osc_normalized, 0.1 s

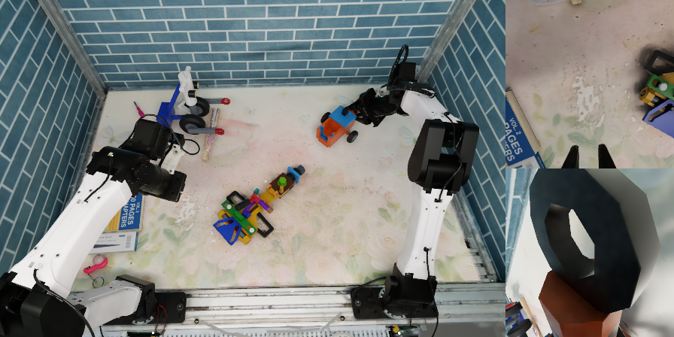R 563 -292 62, 45 50 -74, -49 -55 -68, 32. L 251 223 162, 32 -11 -94, -32 -95 1, 16. Camera -100 31 833, 51 0 -86, -2 -100 -1

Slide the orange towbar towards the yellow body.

[0.002, 0.000, 0.003, 0.000, -0.001, -0.010, 0.60, 0.000, 0.000, 0.000, 0.000, 0.000, 0.000, 0.64]
